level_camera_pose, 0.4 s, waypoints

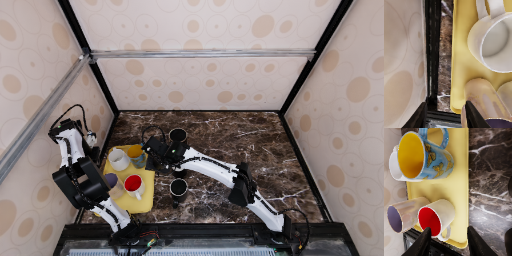R -173 725 374, -48 84 24, 87 49 4, 47. L -459 730 393, -10 100 2, 99 10 10, 47. Camera 880, 0 77 64, 100 -1 0
R457681343452584524587549504047 L385683348490600502599510510047

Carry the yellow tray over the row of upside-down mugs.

done
